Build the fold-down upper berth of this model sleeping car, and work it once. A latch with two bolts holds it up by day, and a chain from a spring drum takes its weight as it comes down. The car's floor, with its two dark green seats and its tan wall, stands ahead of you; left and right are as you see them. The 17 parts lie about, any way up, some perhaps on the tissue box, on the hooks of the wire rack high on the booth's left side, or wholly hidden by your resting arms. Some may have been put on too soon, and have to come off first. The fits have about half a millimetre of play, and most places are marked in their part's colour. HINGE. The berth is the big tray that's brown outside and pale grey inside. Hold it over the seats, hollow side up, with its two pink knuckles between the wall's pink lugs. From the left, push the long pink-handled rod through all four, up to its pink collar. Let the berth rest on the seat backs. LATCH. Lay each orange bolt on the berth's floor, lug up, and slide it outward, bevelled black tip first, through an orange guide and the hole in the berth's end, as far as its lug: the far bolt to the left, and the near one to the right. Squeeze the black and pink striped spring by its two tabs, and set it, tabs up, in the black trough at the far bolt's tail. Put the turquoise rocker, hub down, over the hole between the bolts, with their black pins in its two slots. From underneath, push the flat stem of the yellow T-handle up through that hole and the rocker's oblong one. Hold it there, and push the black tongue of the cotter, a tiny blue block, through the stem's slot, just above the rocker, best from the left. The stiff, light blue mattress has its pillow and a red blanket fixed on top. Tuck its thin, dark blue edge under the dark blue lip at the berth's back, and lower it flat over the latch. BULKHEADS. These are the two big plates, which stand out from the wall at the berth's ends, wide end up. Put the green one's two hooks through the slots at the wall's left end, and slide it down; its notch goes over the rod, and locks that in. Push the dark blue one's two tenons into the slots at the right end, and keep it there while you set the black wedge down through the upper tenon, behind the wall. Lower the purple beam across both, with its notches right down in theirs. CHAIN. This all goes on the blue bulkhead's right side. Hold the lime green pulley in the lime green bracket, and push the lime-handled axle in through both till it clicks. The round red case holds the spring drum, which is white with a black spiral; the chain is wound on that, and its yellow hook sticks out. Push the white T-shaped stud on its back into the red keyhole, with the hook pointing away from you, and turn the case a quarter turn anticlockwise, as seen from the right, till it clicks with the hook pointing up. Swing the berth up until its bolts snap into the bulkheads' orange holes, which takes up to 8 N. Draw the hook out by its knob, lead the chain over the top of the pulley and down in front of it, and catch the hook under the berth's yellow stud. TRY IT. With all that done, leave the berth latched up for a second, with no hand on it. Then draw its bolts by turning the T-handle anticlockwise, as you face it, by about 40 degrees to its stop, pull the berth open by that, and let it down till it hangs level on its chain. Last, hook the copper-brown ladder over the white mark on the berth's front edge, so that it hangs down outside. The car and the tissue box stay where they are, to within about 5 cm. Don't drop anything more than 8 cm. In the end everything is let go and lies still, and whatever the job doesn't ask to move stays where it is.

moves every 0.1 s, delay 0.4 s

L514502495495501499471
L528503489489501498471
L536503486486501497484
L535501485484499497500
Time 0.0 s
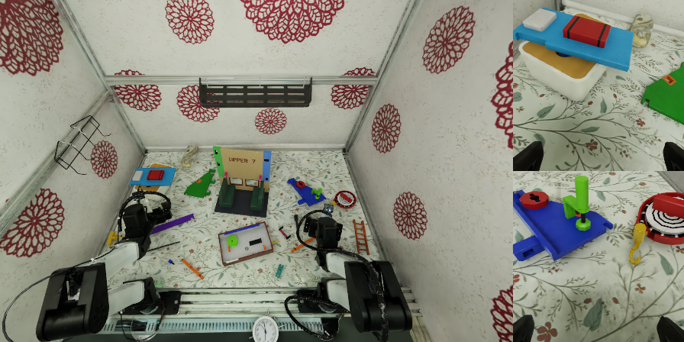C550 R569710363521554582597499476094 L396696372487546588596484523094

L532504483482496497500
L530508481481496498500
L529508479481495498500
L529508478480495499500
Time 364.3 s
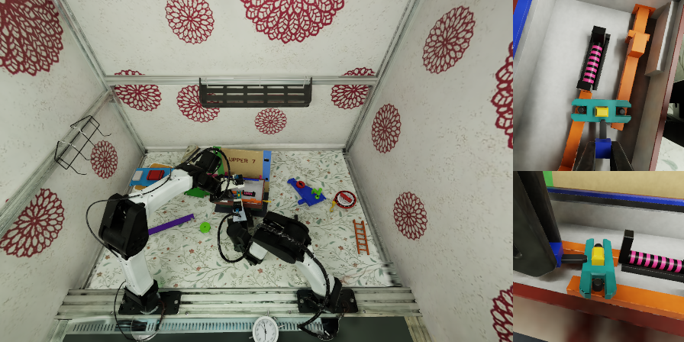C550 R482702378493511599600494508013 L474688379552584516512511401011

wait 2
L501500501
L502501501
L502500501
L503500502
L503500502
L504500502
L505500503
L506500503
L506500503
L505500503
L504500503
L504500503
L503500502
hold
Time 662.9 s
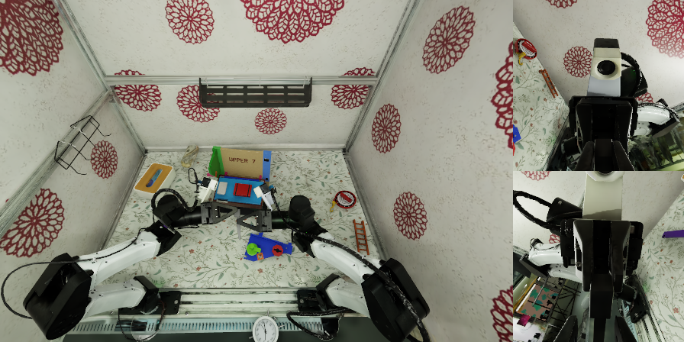C550 R487652333400500497499587548027 L484649341599494513500411454013

R512511496495498497500
R512512496495498498500
R511512495495498498500
R511511496495498498500
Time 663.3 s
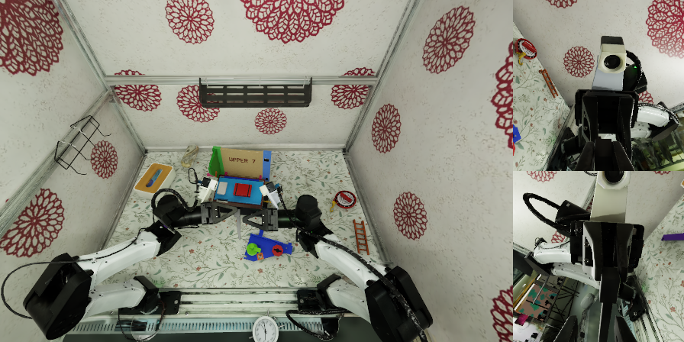C550 R490651333400499497498587550027 L484649341599494513500411454013

R508508495496498498500
R505508495496499498500
R503509495496499498500
R502509497496499498500
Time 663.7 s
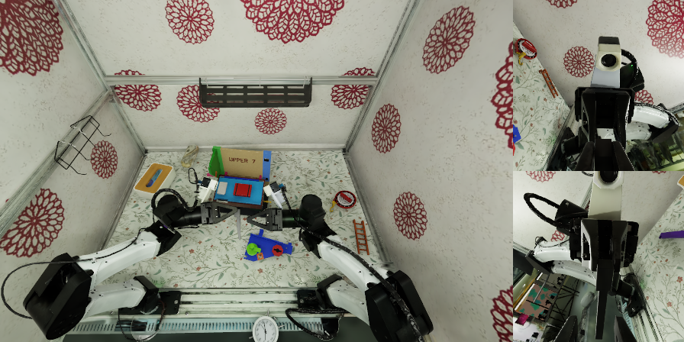C550 R494652333400500497499587549027 L484649341599494513500411454013

R502510497495499498500
R502510497495499498500
R502509498496499498500
R502506499497500499500
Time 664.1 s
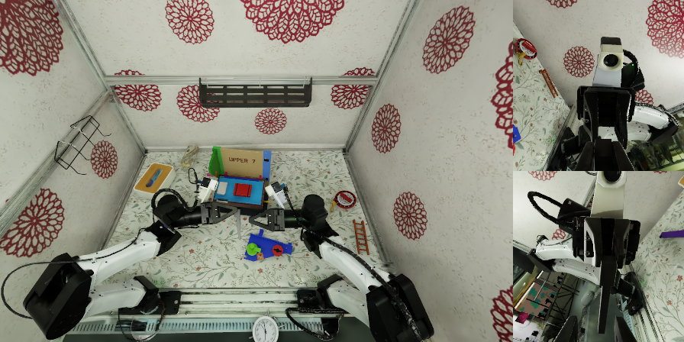C550 R495651333400500496498587550027 L484649341599494513500411454013

R501502500
hold
hold
hold
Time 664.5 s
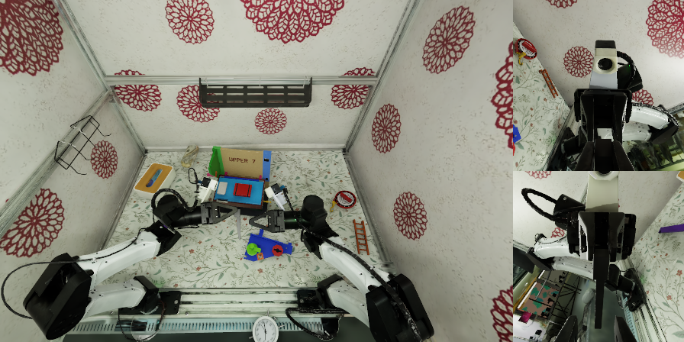C550 R495654332400501495499588547027 L484649341599494513500411454013

R500498498496507501514 L499500499496494498490
R500497497492514502514 L498501499491489496490
R500496497489520502508 L496500499487484493490
R498496500486523503500 L495495502486481491490
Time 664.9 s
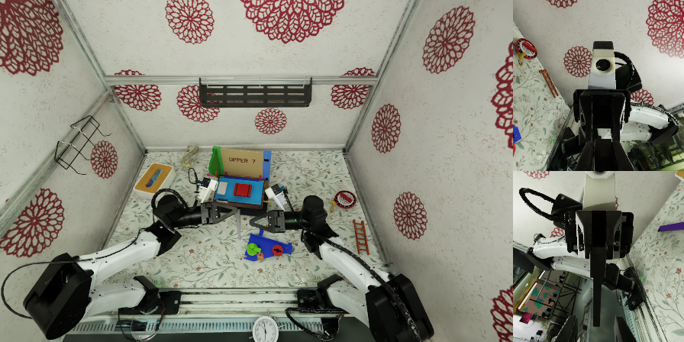C550 R495654332400502495499589547027 L484649341599494513501411454013

R498499506483526502500 L494493505485478490490
R499504510481528502500 L493493508484477490490
R501505513480530501500 L491494509483476490490
R503507515480531501500 L490497511482475490490
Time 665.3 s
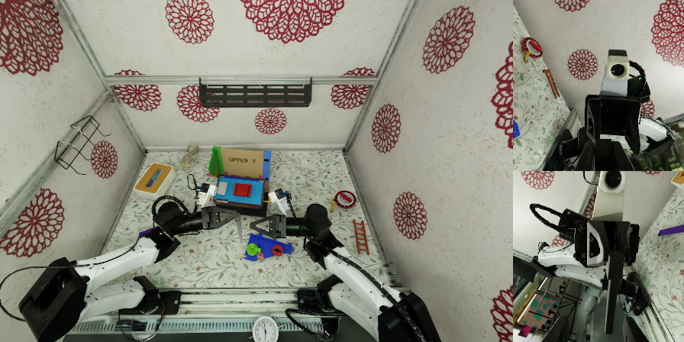C550 R496652328400499505501590544040 L484652339598494521503408461013

R504507516480532500500 L489502511480475491490
R505507517481533500500 L489505511480475491490
R507503517482534500500 L488506512480475492490
R510495516484535502500 L487506511480474492490
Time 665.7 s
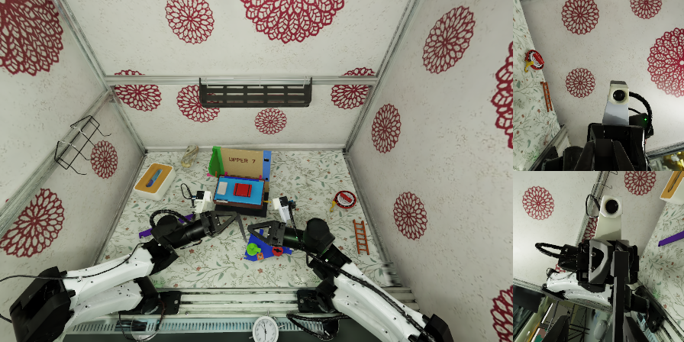C550 R494649325403496524504595532040 L484651338591489539500404472013

R512490516485535503500 L486506511480474492490
R514491516486536504500 L486503510481474491490
R513494518490529503500 L487497511487480492490
R513496517494521502500 L489492511492485493490
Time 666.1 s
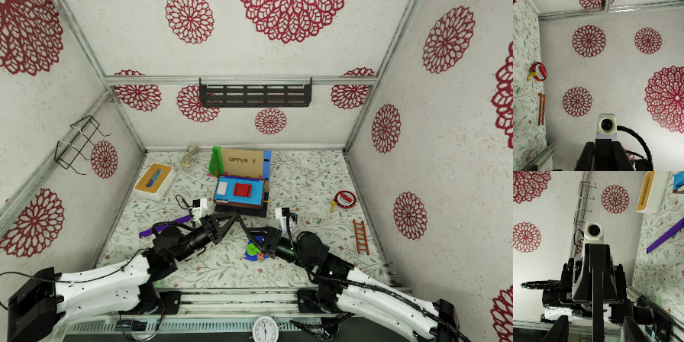C550 R493652323410504544510599512040 L484651337581491558497401488013

R513495516497515502500 L491493510495491495490
R508492510499509502500 L495493506497495497490
R505490506500506502500 L498492503498497497490
R503490504500504502500 L500491502498498497490
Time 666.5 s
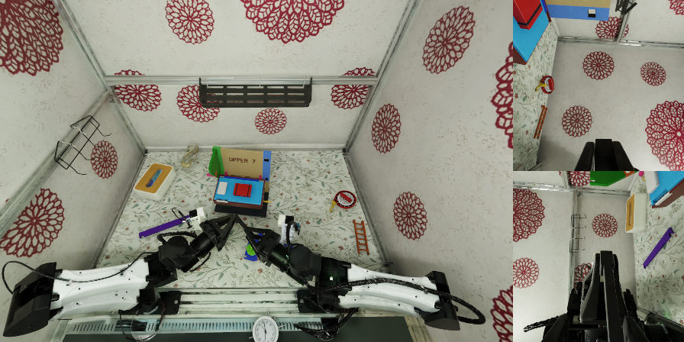C550 R493651323423510563510599497040 L482654338569497573493400502013

R502492503500503502500 L500491501499499497490
R500497501 L500495500
hold
hold
